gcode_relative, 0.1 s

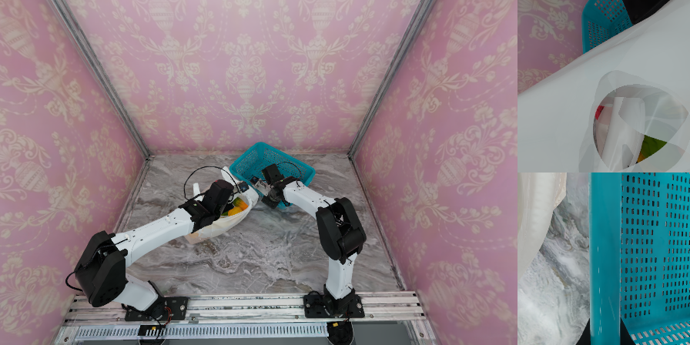R 401 -103 72, 40 14 -91, 77 -59 25, 12. L 370 84 177, 82 -7 -57, -53 -48 -70, 22. Camera -110 -45 880, 63 -1 -77, -1 -100 0

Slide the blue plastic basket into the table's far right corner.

T1 G91 G1 X-0.6 Y-10.1 Z7.3 A0.1 B0.1 C-4.0 S0.0
T2 G91 G1 X4.5 Y5.9 Z6.9 A-1.1 B3.0 C-2.9 S0.0
